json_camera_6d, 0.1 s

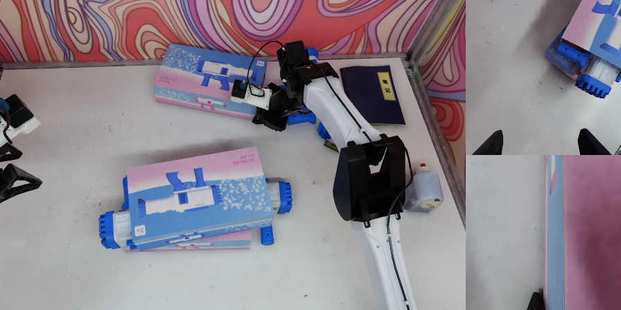R 59 -91 946, -50 24 83, 22 -89 39, 9. L -334 22 604, 38 14 92, 66 65 -37, 65. Camera 795, 2 -49 -87
{"right": {"position": [0.059, -0.091, 0.946], "rotation": [-0.837, -0.381, -0.393, 0.221, -0.892, 0.394], "gripper": 0.009}, "left": {"position": [-0.334, 0.022, 0.604], "rotation": [0.649, -0.744, -0.158, 0.659, 0.654, -0.370], "gripper": 0.065}}

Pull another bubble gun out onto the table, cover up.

{"right": {"position": [0.059, -0.087, 0.949], "rotation": [-0.837, -0.385, -0.388, 0.221, -0.888, 0.404], "gripper": 0.022}, "left": {"position": [-0.334, 0.022, 0.604], "rotation": [0.649, -0.744, -0.158, 0.659, 0.654, -0.371], "gripper": 0.065}}
